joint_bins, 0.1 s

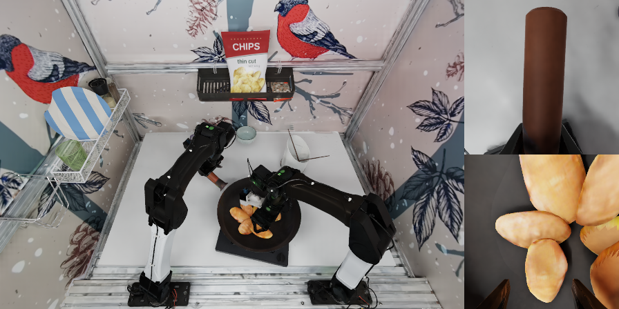R joints 43 100 78 -68 -18 -10, 198 -49 111, -22 25 -94, 77 -56 -32, 61. L joints -28 122 126 -91 -21 -80, 391 162 182, 20 29 -94, 80 -60 -2, 31. Camera -119 51 884, 64 0 -77, -1 -100 -1

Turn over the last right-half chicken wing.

128 128 129 128 128 128 176 128 128 128 128 128 128 70
